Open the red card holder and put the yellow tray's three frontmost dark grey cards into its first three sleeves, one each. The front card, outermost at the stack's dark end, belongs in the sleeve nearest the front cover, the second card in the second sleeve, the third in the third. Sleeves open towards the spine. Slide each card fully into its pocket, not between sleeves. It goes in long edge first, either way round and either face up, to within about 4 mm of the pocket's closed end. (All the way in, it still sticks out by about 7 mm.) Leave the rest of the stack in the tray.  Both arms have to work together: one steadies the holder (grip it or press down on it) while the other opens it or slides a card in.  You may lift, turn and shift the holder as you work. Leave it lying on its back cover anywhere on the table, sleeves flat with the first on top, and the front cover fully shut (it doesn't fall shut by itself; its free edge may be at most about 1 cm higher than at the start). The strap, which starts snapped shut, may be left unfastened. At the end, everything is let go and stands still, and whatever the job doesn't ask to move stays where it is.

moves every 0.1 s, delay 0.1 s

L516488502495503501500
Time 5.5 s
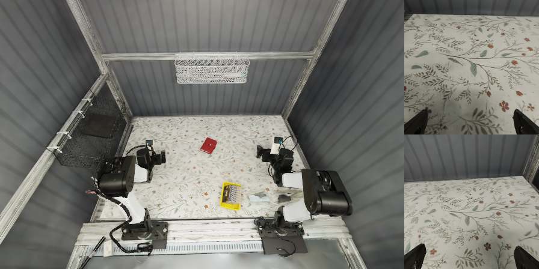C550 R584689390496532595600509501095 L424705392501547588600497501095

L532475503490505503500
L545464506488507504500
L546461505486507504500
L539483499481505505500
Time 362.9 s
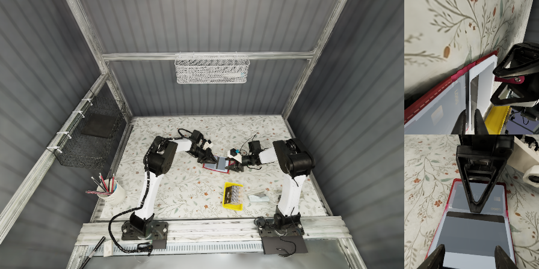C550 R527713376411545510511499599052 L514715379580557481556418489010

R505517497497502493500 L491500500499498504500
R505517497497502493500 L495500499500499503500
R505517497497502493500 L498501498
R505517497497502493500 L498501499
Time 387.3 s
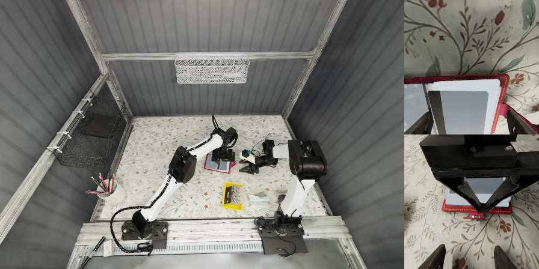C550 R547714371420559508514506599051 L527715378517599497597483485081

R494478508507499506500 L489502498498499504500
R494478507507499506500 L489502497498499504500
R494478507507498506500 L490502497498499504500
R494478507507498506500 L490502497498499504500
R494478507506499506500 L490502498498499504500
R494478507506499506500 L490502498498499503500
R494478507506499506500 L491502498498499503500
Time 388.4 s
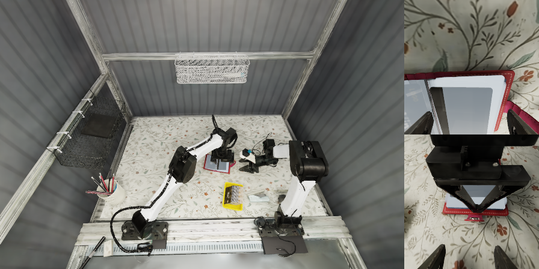C550 R546710372418556510514503599051 L525715377513599496598486486081

R497494503502499503500 L496501502
R499497502 L497501502
R499498502 L497501503
R499499502 L497501503
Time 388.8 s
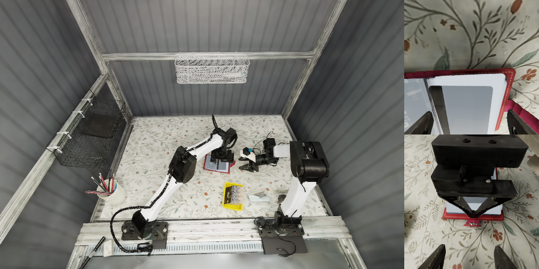C550 R546708373417554510513502599051 L525715377513599495598486486081

L497501503
L497501503
L497501503
L497501503501499500495
L496501503500500499495
L496501503500500499494
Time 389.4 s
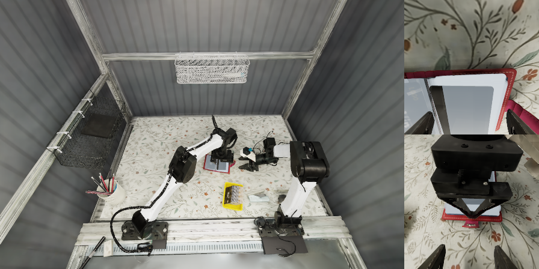C550 R546708373416554510513501599051 L524716377512599495598487486077

L498500503500500497494
L498499503500500497494
L498499503500501496494
L499499503500501495494
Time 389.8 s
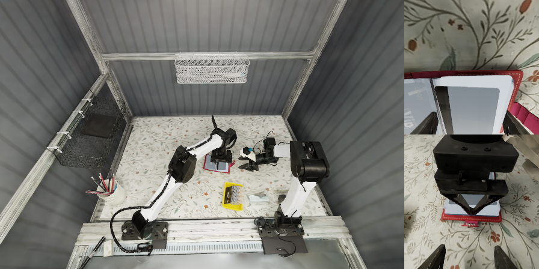C550 R546708373416554511513501599051 L523716377512599496598488486069

L499499503499501495494
L500499503499501495494
L500499503499501496494
L501498503499501496495
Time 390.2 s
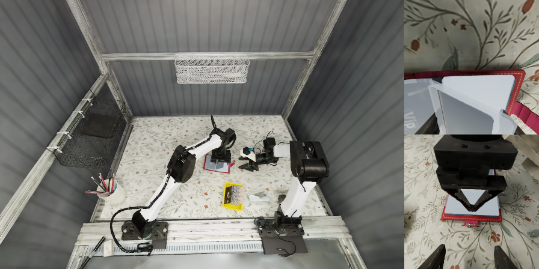C550 R546708373416554510513501599051 L523716377512599496598487486063

L501498503499501496500
L502498503500501496500
L503498503500501496500
L503498503500501496500
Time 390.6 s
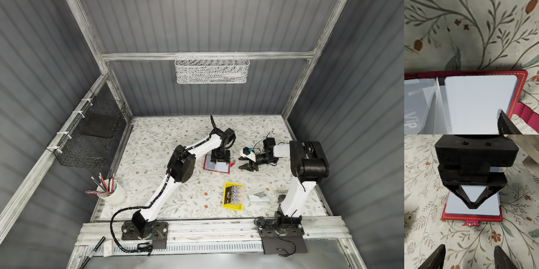C550 R546708373416554510513501599051 L522716377512599496598487486059

L503498503500501496500
L503498503500501496500
L503498503500501496500
L502498502500501496500
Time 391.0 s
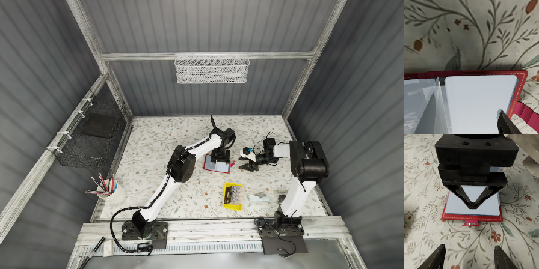C550 R546708373416554510513501599051 L522716377513599495598487486059

L502498502500501497500
L502499502500501497500
L502499502
L502499502
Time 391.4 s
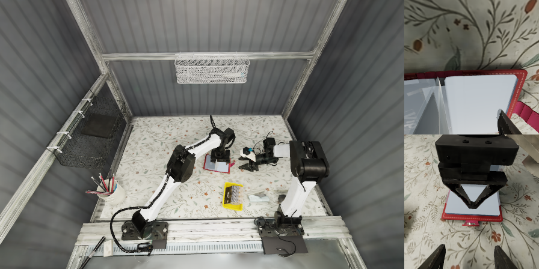C550 R546708373416554510513501599051 L522716377513599495598486486059

L501495502500500496500
L501492501500500495500
L500488501500499494507
L500484502500499493507
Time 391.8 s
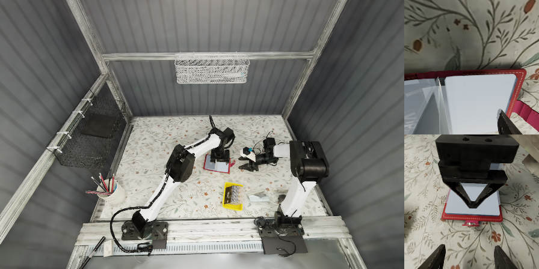C550 R546708373416554510513501599051 L522716377516599495598483486062

L496479502499499490507
L492474503499499487500
L489468503499499485505
L491463507500499483500
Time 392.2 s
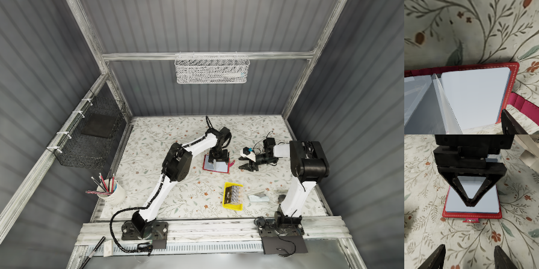C550 R546708373416554510513501599051 L519714375523597491596476489070

L495461509502500482500
L498459509503501481500
L498460508504502482500
L498461508504502482500
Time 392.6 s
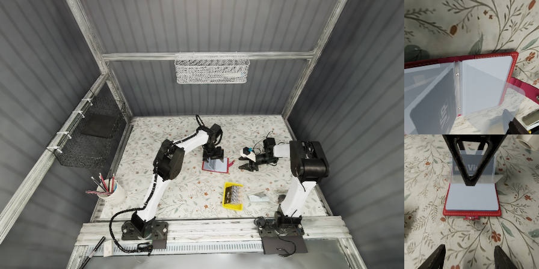C550 R546708373416554510513501599051 L514709376535593488593464492071

L497462508504502482500
L496462507503502482500
L500467506504502485500
L504471505505502488500
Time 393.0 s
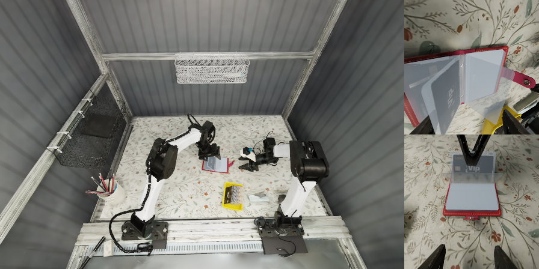C550 R546708373416554510513501599051 L510704378545589487589454494071

L508475504505502491500
L509477504505502493500
L508478504505502493500
L508478504505502494500
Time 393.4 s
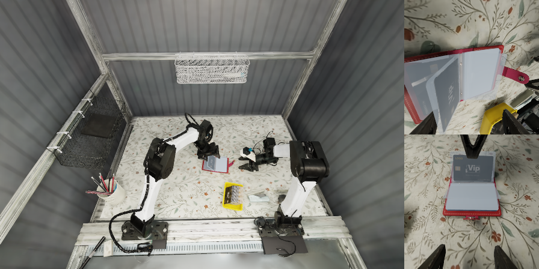C550 R546708373416554510513501599051 L510703378547588487588452493071

L507478504505502494500
L507478504505502494500
L507478504505502494500
L507478504505501494500
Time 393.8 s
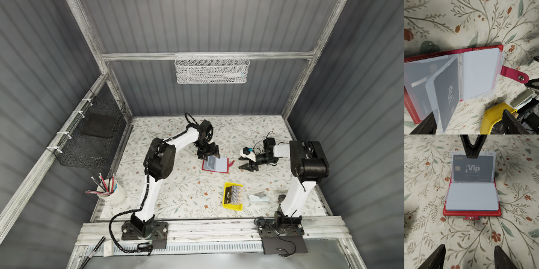C550 R546708373416554510513501599051 L510703377547588487588452493071

L507478504505501494500
L507478504505501494500
L507478504505501494500
L507478504505501494500
L507480504504501495500
L505486503503501496500
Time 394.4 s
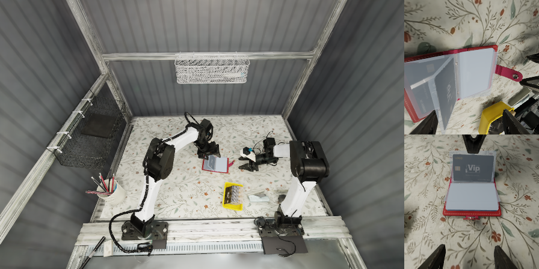C550 R546708373416554510513501599051 L511699378550586490586449491071

L503493502502501498500
L503497503
L502497502
L502497503
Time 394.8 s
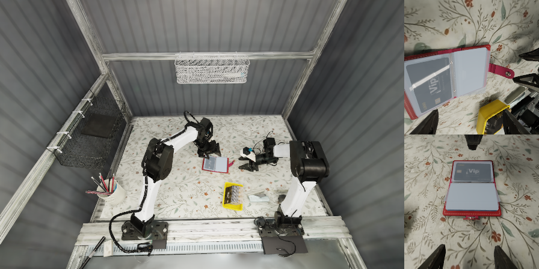C550 R546708373416554510513501599051 L511698378550586490585449491071

L502497503
L502497503
L502497502
L502497502
L502497502
L490497494502500502500
L477497485503501504500
L471498481504501506500
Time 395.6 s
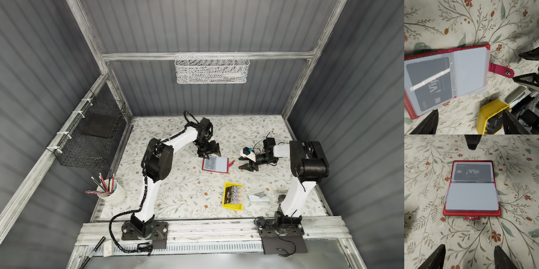C550 R546708373416554510513501599051 L510698375550586489586449490071

L465498482506500508500
L462501485507499510500
L463505486506499510500
R496499501497505497500 L461505486506499511500
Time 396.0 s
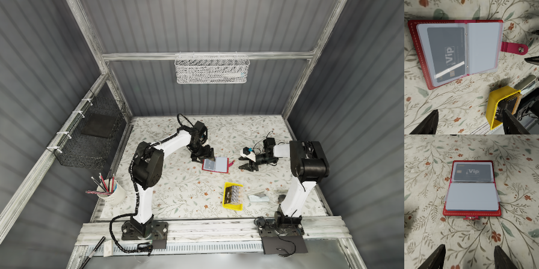C550 R546708373416554510513501599051 L500695367545589492588454487071

R492497503494510495500 L460506485506500512500
R491497504493512494500 L462506486505500511500
R490494506493514493504 L460506484505500512500
R491493510493517492500 L458506482505499513500
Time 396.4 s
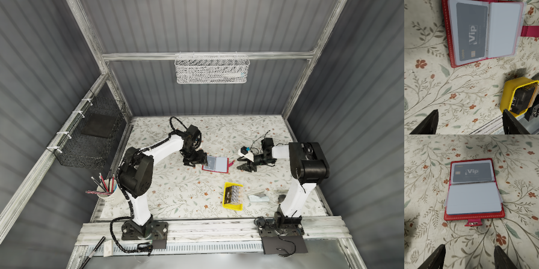C550 R543708373419557511520509598052 L490695361539592496591461484071

R494495510493517491500 L460508482504499512500
R493495510492518491500 L459506482504499513500
R494495511492519491500 L457507481503499513500
R495495510493518491500 L458508481502500513500
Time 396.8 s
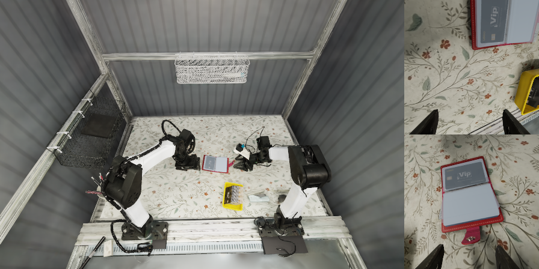C550 R538707374426565515535518592054 L478694353531595502594470483071

R493493511493520490506 L469508487501500511500
R492492513492522490506 L480508494500500509500
R490489515491524489506 L487510498499499507500
R490487519491526489500 L489510498498499507500
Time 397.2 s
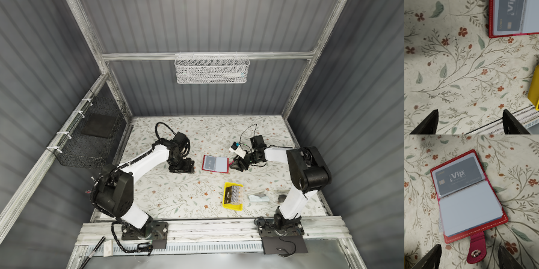C550 R534708374435574517551526582062 L474693351527596504595474482071

R490485520492527488500 L490510498498499506500
R490485518491527488500 L491509498498499506500
R490487517491527488505 L491509498498499505500
R491489517490527488505 L491509498498499505500
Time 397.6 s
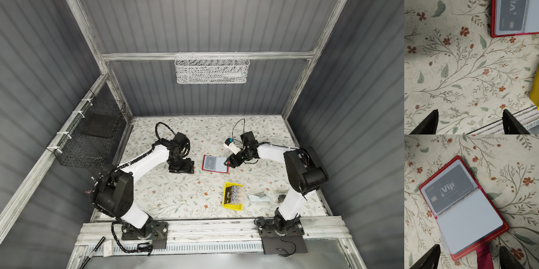C550 R528704377446582520567527569065 L474694351527596504595474482071

R491495515489528488506 L491509498498499505500
R492501513487528487500 L491509498498499505500
R491503511487527488500 L491509498498499505500
R491502511488527488500 L492508499498499505500
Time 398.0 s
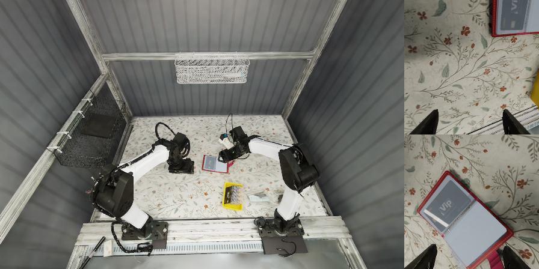C550 R522704380459590518583528549070 L473694351526597504595475482071

R491502511488527488500 L494506499498499504500
R490502510488527488500 L496505499498500503500
R488503510488526488500 L498505499
R488504508488526488500 L498504499
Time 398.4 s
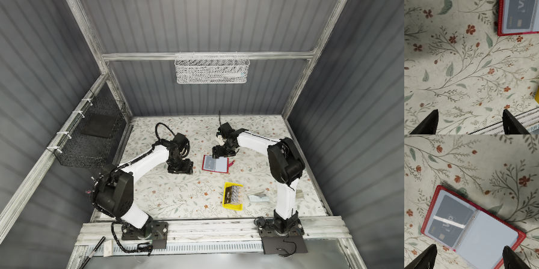C550 R515705384473596511594524523070 L472695351524597504596477482071

R488504507488526488505 L499504499
R488504506488525488505 L499504500
R495502504492519490500 L499504500
R498503502492518490500 L499504500
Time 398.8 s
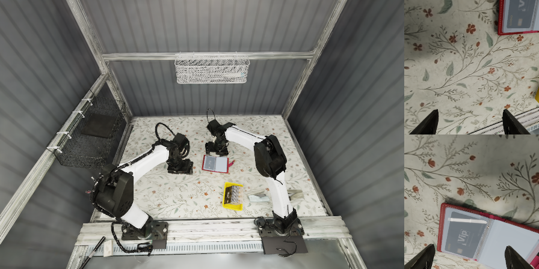C550 R508706386481598503598519501075 L472695351524597504596477482071

R500503501492518489500 L499504500
R499502503494515491500 L499504500
R500506501497510491500 L499504500
R504507498498506492500
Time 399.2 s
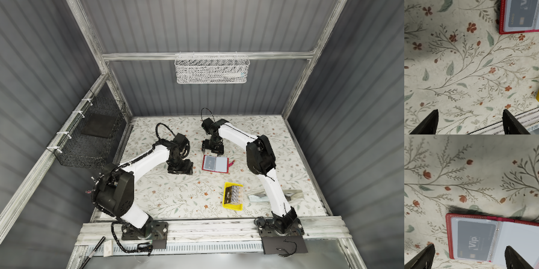C550 R506707387486599498598514489075 L472696351523597502596478482071

R503507501501504493500
R503507503502502494500
R502507504503501494500
R502507505504501494500
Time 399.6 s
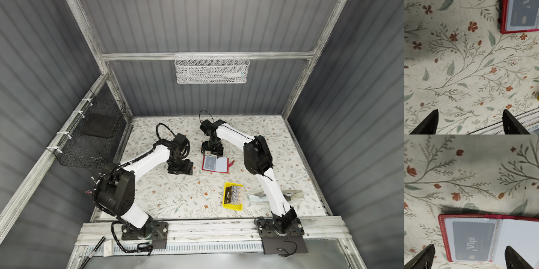C550 R506710386489599495599510486075 L472696351523597502596478482071

R502505506504501495500
R502503506504501496500
R502501507504501496500
R503500507504501496500
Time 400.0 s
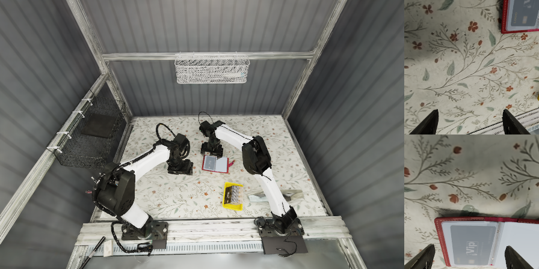C550 R506711386491599495599509486075 L472696351523597502596478482071

R503499507504501496500
R504499505504501496500
R503500505504500496500
R503500505504500497500
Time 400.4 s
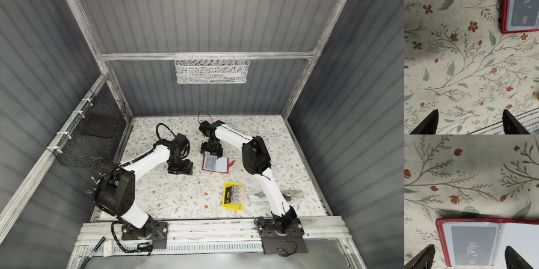C550 R505711386491599495599508486075 L472696351523597502596478482071

R503500505504500497500
R503500505504500497500
R503500505504500497500
R503500505504500497500
R503500505504500497500
R502500503503500498500
R501500502
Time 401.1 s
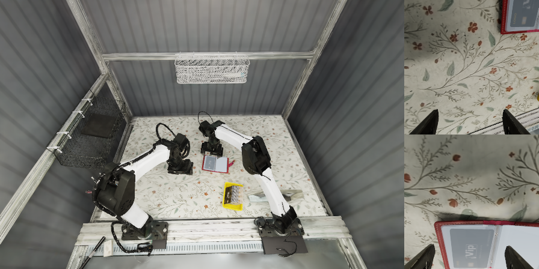C550 R506711387493600498599507486075 L472696351523597502596478482071

hold
hold
hold
R499501497
R497502494
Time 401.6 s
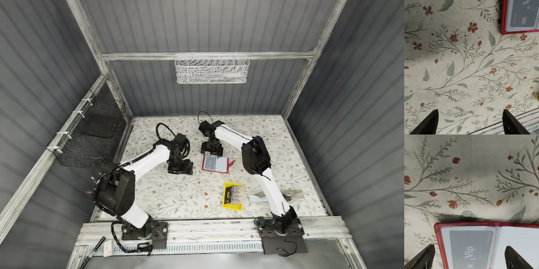C550 R506712387494600498599506486075 L472696351523597502596478482071

R495502492501501501500
R494500493
R495497497502501503500
R495492502503501504500
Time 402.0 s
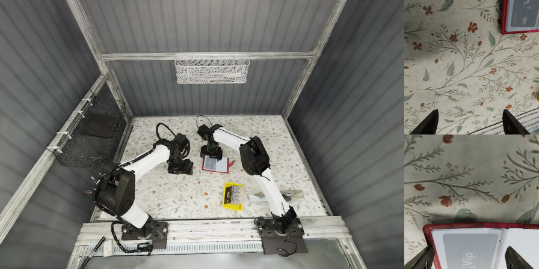C550 R506716384495600496599504486075 L472696351523597502596478482071

R496492503503501503500
R496494502502501503500
R497496502502501503500
R497498502502501503500
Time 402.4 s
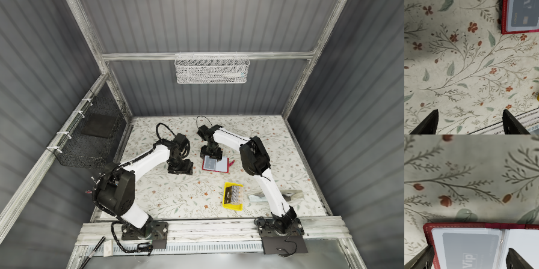C550 R506716384495600497599505486075 L472696351523597502596478482071

R497500502502501503500
R497502502
R497502502
R496501502
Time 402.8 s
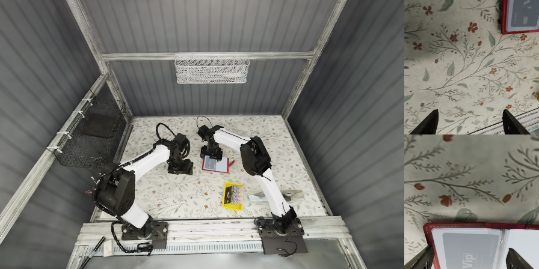C550 R506716384494600498599505486075 L472696351523597502596478482071

R497501502
R497501502
R497501502
R496502502
R497501502
R497501502
R497501502501501502495
R497501502501501502495
R497501501501501502495
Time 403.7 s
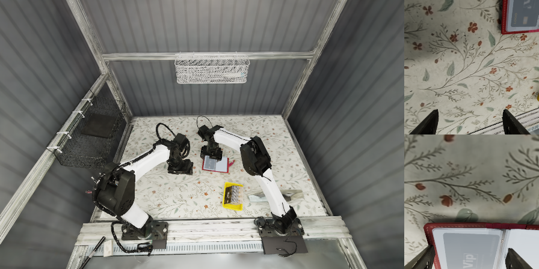C550 R505716384494600498599506486071 L472696351523597502596478482071

R498501501
R499501501500501501495
R499501501500501501495
R499500501500501501495
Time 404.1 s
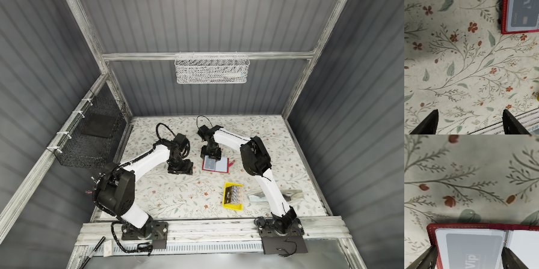C550 R505716384493600499599507486065 L472696351523597502596478482071

hold
hold
hold
hold
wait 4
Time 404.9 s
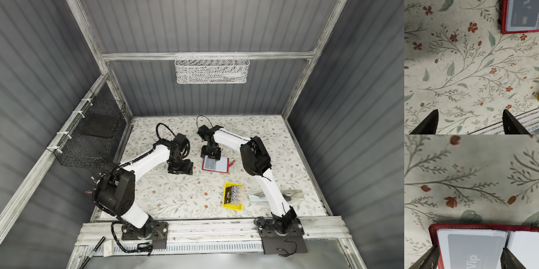C550 R505716384493600499599507486063 L472696351523597502596478482071

hold
hold
hold
hold
R500500499500500500495
R500500499500500500495
hold
R501500499500500500507
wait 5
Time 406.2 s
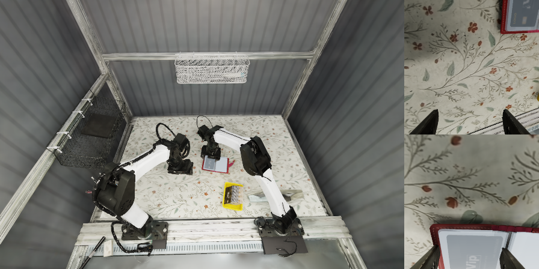C550 R504716384492600499599508486062 L472696351523597502596478482071

hold
hold
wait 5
R501500500500500499514
hold
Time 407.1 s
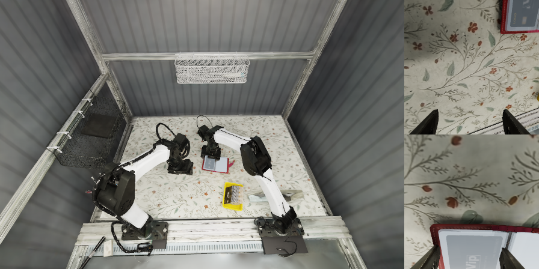C550 R504716384492600499599508485066 L472696351523597502596478482071

R501501500500500499496
R501501500500500499491
hold
hold
